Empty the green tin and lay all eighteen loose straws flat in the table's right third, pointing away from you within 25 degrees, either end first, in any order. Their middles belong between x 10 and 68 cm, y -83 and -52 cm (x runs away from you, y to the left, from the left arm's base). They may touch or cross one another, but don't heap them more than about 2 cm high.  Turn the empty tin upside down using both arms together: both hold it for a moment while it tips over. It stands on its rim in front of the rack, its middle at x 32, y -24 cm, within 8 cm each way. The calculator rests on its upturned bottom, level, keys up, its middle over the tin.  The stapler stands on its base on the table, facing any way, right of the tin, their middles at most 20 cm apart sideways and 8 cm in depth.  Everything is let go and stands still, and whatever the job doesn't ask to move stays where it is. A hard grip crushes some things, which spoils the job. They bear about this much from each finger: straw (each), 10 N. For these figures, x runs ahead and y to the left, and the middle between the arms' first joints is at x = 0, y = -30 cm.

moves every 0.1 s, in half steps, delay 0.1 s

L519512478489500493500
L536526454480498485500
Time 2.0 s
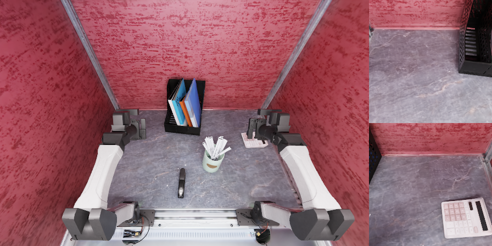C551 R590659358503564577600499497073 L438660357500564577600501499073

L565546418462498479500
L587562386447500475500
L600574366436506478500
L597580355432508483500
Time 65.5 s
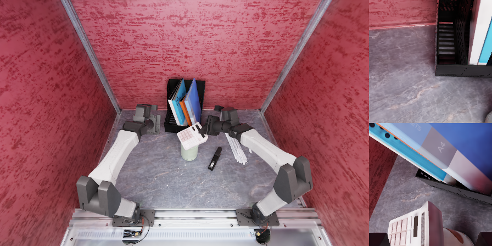C551 R521670366434555552574559531026 L455667368508569572599501488058

R488524496495502507490 L500480488
R488526496493502507490 L501490492
R489528495493502507490 L501500496
R489528495491502507490 L500506498
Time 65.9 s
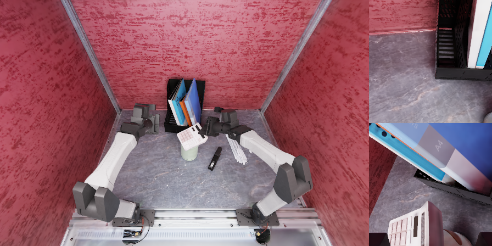C551 R521672367434554553574559532026 L455663367509566575599500488058

R489524495491502507490 L500506498
R489520495491502507490 L500508498
R489520493491502507490 L500506498
R489520493491502505490 L500506498
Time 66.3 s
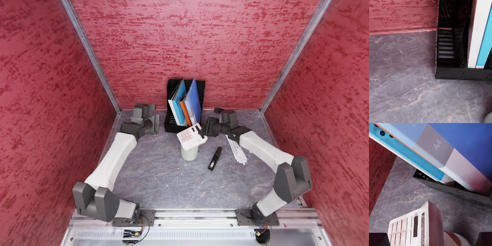C551 R521672367434553554574559532026 L455663367509566575599500488058

R489518491489500505490 L500504500
R491518491489500505490 L500504500
R491518491491500505490
R493514491494500503490
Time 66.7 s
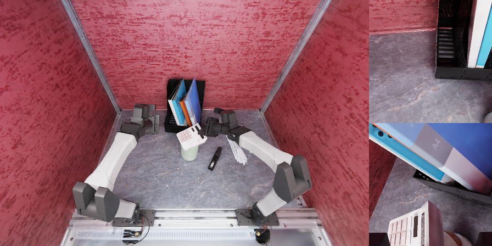C551 R520673367434553553573561530026 L455663367509566574599500488058

R495512491
R497508494
R501508494
R502506496
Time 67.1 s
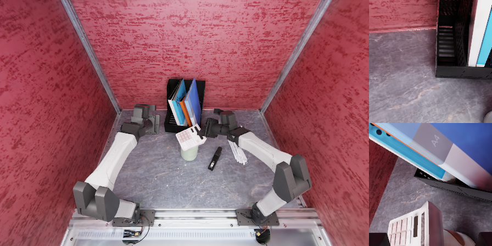C551 R519674366433552553572563529026 L455664366509567574599500488058

R502506496
R502506496
R502506496
R502506498
R502506498
R502506498
R502506498
R502506498
R502504498
R502504498
R502504498
R502504498
R502504498
R502502498498500498517
R502500498498500498517
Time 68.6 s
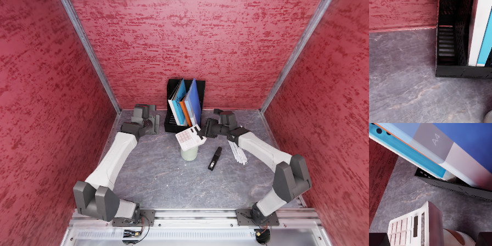C551 R519674366433553552572563529026 L455664366509567574599500488058

R504498499498500498516
R501488504
R507472511
R512458516503502506500
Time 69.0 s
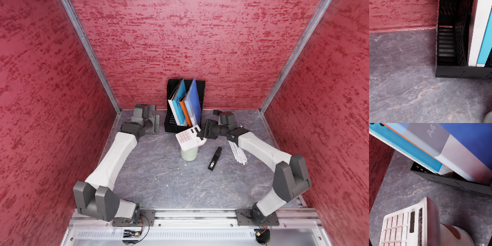C551 R520676365434556550574561529042 L455664366509567574599500488058

R514442518503502504505
R510428517503502506505
R524392521511506507509
R538370521515508506505
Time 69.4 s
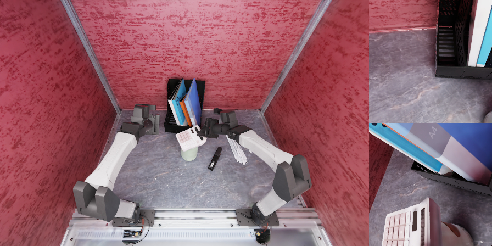C551 R521672365434557549574560529048 L455664366509567574599500488058

R584390521523516495500
R623408518530524484500
R637438514527528475500
R631466515522530471500
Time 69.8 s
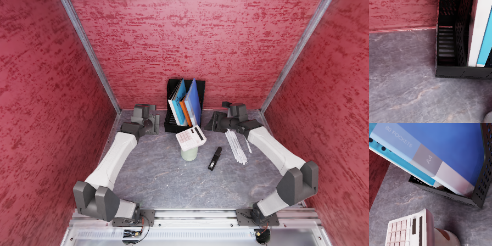C551 R533662368440556557579554529051 L455664366509567574599500488058

R597488510513526473500
R572498507507520479500
R544488506507516489500
R528474506508512497500
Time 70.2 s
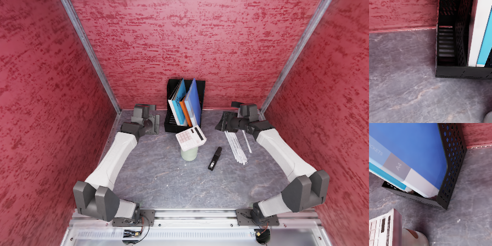C551 R547663368454562564588541523051 L455664366509567574599500488058

R519468508510510501500
R515464508512510504500
R513462510512510504500
R513462510511508505500
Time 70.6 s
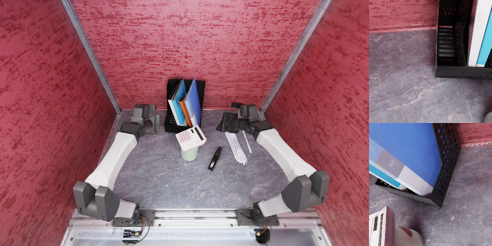C551 R548664368457563564590539522051 L455664366509567574599500488058

R509464509511508505500
R505472509509506505500
R499482510505504505500
R497490508
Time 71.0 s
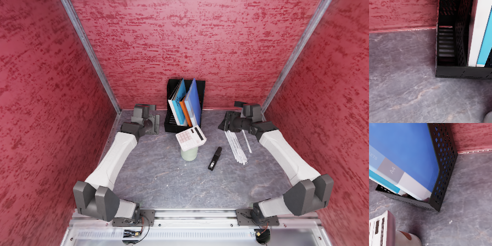C551 R550660369458560568590539521051 L455664366509567574599500488058

R497496506
R497496506
R498498504
R498498504
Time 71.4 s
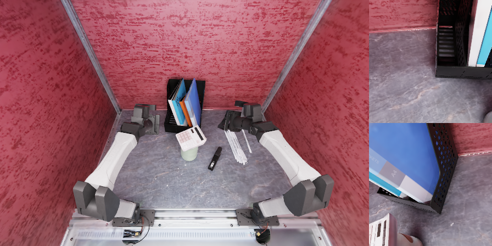C551 R550660369458559569590539521051 L455664366509567574599500488058

hold
hold
hold
hold
R500504502
